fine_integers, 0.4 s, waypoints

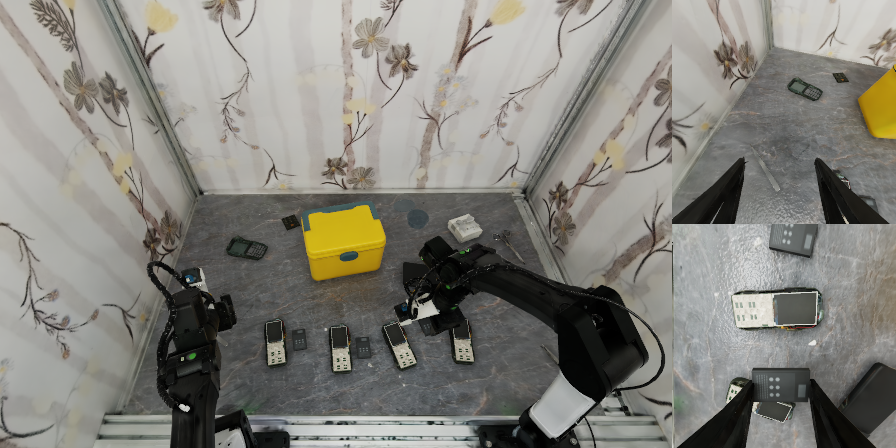R 252 -131 80, -9 19 -98, 97 25 -4, 54. L 279 387 163, 78 20 -59, 25 -97 0, 70. Camera -100 94 904, 63 0 -78, -2 -100 -2
25206,-13086,7987,-18163,-23262,-1338,5368,27897,38725,16291,-26785,-3445,-13699,6980

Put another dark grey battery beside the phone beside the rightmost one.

24303,-12040,6980,-17537,-23559,-1941,5016,27880,38714,16262,-26797,-3453,-13686,7000
